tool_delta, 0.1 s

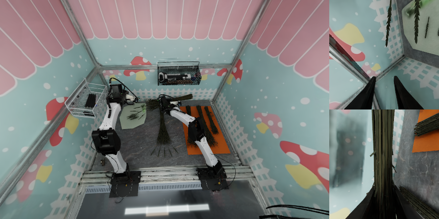R 69 702 703, 33 37 87, 15 89 -44, 36. L -317 585 653, -14 52 84, -30 79 -53, 39. Camera 884, 1 76 65, 100 -2 0

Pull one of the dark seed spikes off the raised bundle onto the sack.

R500497507505506507464 L509502512493501498500
